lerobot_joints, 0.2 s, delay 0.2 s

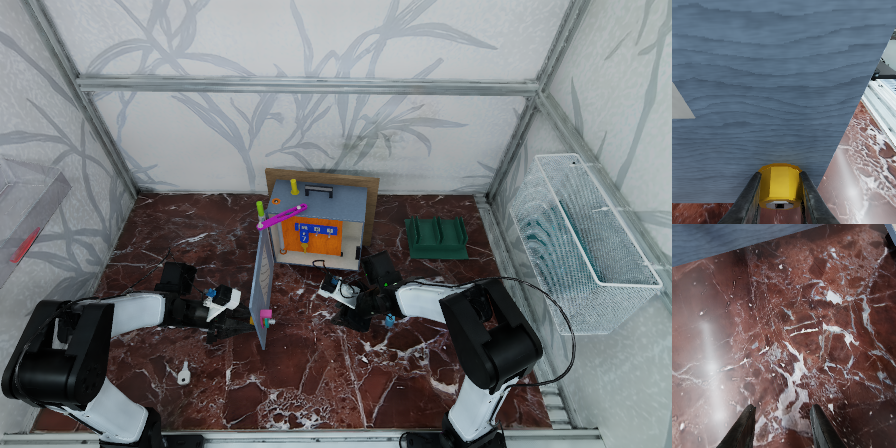R joints 25 99 47 -9 -31 -40, 295 -69 47, 17 64 -75, 96 -28 -3, 36. L joints -4 91 36 -15 72 70, 243 123 111, 1 -96 -29, -100 -1 -1, 27. Camera -151 -43 902, 65 -2 -76, -1 -100 2
{"right_j1.pos": 25.2, "right_j2.pos": 99.3, "right_j3.pos": 47.1, "right_j4.pos": -9.2, "right_j5.pos": -30.7, "right_j6.pos": -40.0, "right_grip.pos": 39, "left_j1.pos": -4.1, "left_j2.pos": 91.1, "left_j3.pos": 36.5, "left_j4.pos": -15.4, "left_j5.pos": 72.3, "left_j6.pos": 70.2, "left_grip.pos": 29}

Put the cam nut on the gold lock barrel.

{"right_j1.pos": 22.7, "right_j2.pos": 97.3, "right_j3.pos": 58.1, "right_j4.pos": -37.7, "right_j5.pos": -15.0, "right_j6.pos": -51.9, "right_grip.pos": 40, "left_j1.pos": -4.1, "left_j2.pos": 91.1, "left_j3.pos": 36.5, "left_j4.pos": -15.4, "left_j5.pos": 72.3, "left_j6.pos": 70.2, "left_grip.pos": 0}
